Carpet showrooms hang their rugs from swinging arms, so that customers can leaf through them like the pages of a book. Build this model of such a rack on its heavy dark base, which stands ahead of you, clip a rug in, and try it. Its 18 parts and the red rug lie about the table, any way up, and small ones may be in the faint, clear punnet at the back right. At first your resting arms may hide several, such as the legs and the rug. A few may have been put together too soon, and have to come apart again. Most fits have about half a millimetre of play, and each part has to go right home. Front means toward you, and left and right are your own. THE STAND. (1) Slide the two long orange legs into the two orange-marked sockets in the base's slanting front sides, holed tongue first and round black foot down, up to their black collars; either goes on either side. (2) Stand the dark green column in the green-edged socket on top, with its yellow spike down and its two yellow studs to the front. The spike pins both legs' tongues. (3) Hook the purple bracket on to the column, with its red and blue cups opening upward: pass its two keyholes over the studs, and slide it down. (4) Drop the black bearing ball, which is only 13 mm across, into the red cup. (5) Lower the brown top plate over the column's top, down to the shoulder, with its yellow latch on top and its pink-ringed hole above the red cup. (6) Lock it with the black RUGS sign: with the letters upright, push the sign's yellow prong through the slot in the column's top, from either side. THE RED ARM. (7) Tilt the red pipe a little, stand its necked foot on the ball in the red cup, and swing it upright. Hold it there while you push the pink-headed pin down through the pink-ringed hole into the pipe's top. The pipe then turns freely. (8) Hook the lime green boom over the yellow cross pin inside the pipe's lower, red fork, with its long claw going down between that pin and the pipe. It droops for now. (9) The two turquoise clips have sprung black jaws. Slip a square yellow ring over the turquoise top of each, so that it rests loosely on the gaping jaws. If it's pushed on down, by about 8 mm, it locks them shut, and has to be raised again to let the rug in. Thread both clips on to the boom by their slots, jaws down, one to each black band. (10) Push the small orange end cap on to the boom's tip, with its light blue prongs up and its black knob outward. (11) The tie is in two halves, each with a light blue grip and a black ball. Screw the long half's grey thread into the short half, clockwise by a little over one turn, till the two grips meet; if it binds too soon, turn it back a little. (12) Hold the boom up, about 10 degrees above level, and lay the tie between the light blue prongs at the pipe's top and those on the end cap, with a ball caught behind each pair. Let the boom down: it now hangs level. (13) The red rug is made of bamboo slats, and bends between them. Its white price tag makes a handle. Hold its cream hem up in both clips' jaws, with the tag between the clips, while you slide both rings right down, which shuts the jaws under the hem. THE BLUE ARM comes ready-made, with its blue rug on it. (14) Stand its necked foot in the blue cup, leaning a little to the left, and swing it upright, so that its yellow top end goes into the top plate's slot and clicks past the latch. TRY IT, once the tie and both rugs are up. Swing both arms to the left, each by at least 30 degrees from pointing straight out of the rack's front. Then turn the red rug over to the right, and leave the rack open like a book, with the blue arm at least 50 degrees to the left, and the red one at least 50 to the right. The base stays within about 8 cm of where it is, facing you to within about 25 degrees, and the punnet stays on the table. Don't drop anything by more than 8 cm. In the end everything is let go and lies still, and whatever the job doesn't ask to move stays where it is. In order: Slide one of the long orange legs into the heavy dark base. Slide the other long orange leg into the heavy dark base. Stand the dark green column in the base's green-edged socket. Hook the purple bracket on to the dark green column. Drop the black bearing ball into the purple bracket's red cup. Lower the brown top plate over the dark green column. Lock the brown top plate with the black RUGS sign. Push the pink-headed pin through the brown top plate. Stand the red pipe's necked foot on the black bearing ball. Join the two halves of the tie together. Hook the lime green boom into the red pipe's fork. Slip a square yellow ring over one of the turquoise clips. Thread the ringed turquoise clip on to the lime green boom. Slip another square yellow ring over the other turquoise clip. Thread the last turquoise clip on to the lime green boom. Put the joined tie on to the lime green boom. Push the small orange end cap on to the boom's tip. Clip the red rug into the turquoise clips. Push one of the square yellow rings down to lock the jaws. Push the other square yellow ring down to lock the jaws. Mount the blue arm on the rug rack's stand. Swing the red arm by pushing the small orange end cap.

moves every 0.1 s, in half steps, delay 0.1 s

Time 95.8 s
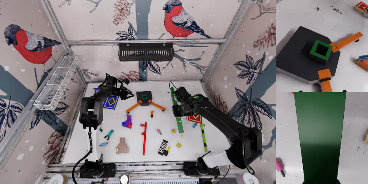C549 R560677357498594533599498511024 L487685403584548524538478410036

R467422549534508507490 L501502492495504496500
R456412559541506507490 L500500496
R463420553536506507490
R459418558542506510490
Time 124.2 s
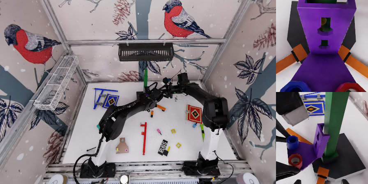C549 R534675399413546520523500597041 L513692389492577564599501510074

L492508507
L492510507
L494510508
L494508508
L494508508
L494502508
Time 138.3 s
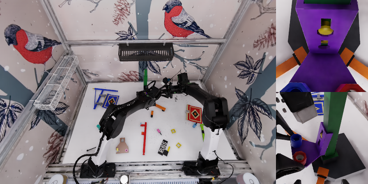C549 R534675399413546520523500597041 L511693391493579560599501510074

L504496502
L502496501
L502496501
hold
L502496501
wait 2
L499498502504500502490
L499500506506500501490
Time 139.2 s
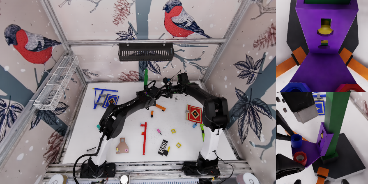C549 R534675399413546520523500597041 L512693392494580560600500510074

L499502508510500502490
L500504511513500501490
L499504513517498501490
L499506513517500501490
L498504514520500500490
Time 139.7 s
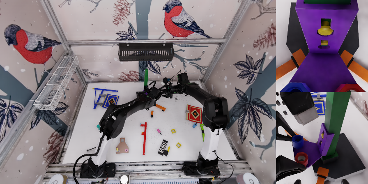C549 R534675399413546520523500597041 L512694392493577563600501510074

L500502515520500500490
L500500515519500497490
L499500513519500497490
L500500511516502498490
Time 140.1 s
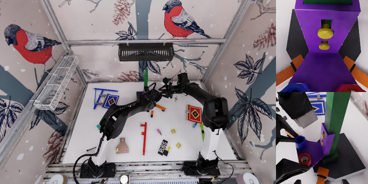C549 R534675399413546520523500597041 L512696394491572569599502510074

L499500506512502499490
L498498504507502499490
L499498502
L498500499503502499490
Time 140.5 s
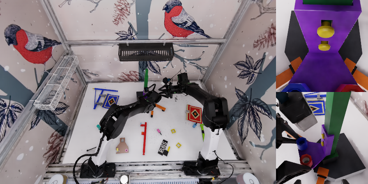C549 R534675399413546520523500597041 L512697395492570571599502510074

L497504497
L497506497500502500490
L498508495
L498510495
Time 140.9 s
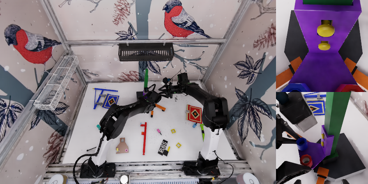C549 R534675399413546520523500597041 L512698395492570571600502510074

L497514492
L497518492497502501490
L497520492
L498522490
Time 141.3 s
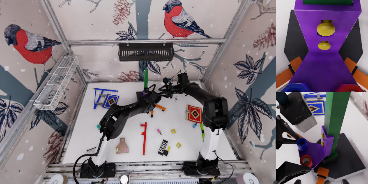C549 R534675399413546520523500597041 L512698395492570571600502510074

L498524490
L496528489
L497530488
L497530488
L496526489495502502490
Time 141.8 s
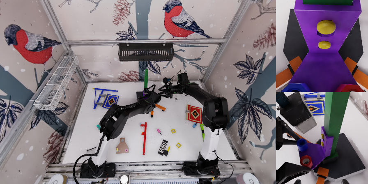C549 R534675399413546520523500597041 L512699394492570571600502510074

L496524489495502502490
L497524488495502502490
L497524488494502504490
L496524489494502504490
L496522489495502502490
L498522490495502502490
L496520489494502504490
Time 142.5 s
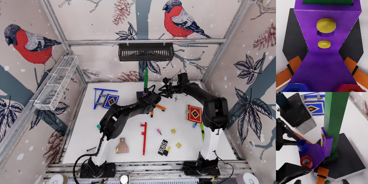C549 R534675399413546520523500597041 L512699394492569572600501510074

L496520489494502504490
L496520489492502503490
R526508510494514495500 L496512494495502502490
R551518519487526490500 L496504500497500501490
R574526525481538485500 L496504498497500501517
